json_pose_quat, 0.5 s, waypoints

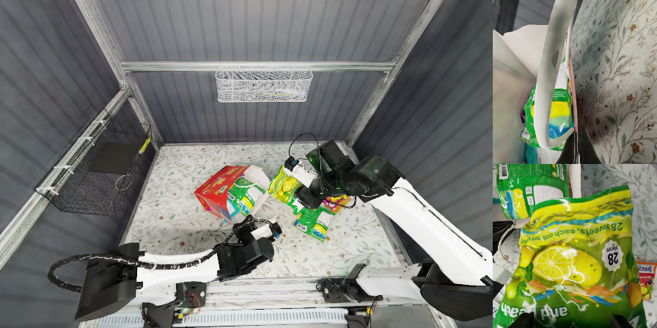R 242 -119 283, 37 27 -89, 71 -70 8, 51. L 217 44 146, 92 -16 -37, -40 -38 -84, 2. Camera -51 62 797, 63 -1 -78, -3 -100 0
{"right": {"position": [0.242, -0.119, 0.283], "rotation": [0.055, -0.892, -0.385, -0.229], "gripper": 0.051}, "left": {"position": [0.217, 0.044, 0.146], "rotation": [0.256, -0.661, 0.496, -0.501], "gripper": 0.002}}

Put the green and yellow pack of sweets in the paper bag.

{"right": {"position": [0.224, -0.075, 0.290], "rotation": [0.032, -0.902, -0.377, -0.206], "gripper": 0.046}, "left": {"rotation": [0.256, -0.661, 0.495, -0.502], "gripper": 0.000}}
